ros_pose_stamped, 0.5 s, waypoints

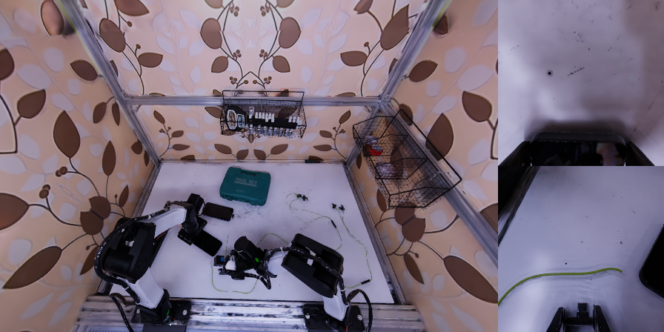R 145 106 13, -9 81 -58, 99 12 0, 18. L 287 246 15, 3 5 -100, 88 -48 0, 71. Camera -58 -25 896, 65 3 -76, 3 -100 -2
right_pose: {position: {x: 0.1452, y: 0.1064, z: 0.0130}, orientation: {x: -0.591, y: -0.664, z: -0.305, w: 0.342}}
right_gripper: {position: 0.0178}
left_pose: {position: {x: 0.2872, y: 0.2455, z: 0.0151}, orientation: {x: -0.859, y: -0.510, z: -0.026, w: 0.015}}
left_gripper: {position: 0.0713}

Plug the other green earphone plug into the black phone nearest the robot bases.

right_pose: {position: {x: 0.1456, y: 0.1055, z: 0.0364}, orientation: {x: -0.594, y: -0.660, z: -0.308, w: 0.341}}
right_gripper: {position: 0.0000}
left_pose: {position: {x: 0.2873, y: 0.2455, z: 0.0152}, orientation: {x: -0.859, y: -0.510, z: -0.027, w: 0.015}}
left_gripper: {position: 0.0306}
